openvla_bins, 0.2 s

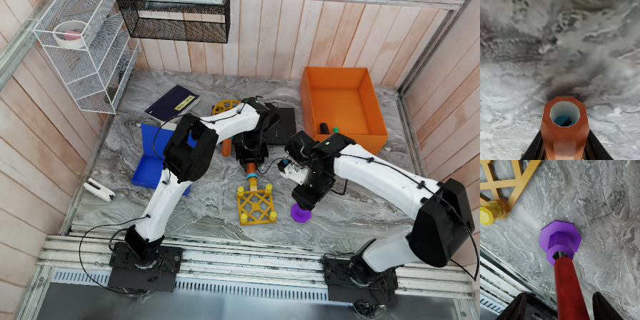R 196 113 848, 1 54 84, 70 -61 38, 60. L 36 25 1004, 0 67 74, 99 -8 7, 29. Camera 894, 1 -52 -85

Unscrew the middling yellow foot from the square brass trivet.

128 125 123 130 127 128 168 128 128 128 128 128 128 53
